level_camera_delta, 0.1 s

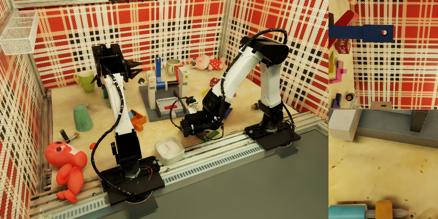R 111 616 752, -32 65 69, 90 -2 43, 81. L -122 466 1025, 87 0 49, 1 -100 -1, 31. Camera 640, 0 58 82, 100 0 0

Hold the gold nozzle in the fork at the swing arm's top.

R501504499498500500501 L500500500500500500501
